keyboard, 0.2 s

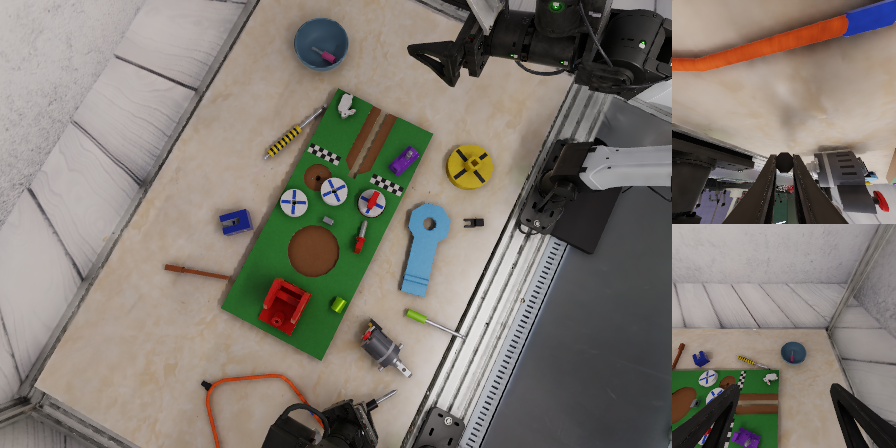R 136 529 357, -80 42 42, 46 0 89, 93. L 51 799 -249, 35 92 16, -44 2 90, 15. Camera 845, 0 99 13, 100 0 0

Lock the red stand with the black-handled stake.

L> a15 r24 w6 k2 j4 x15
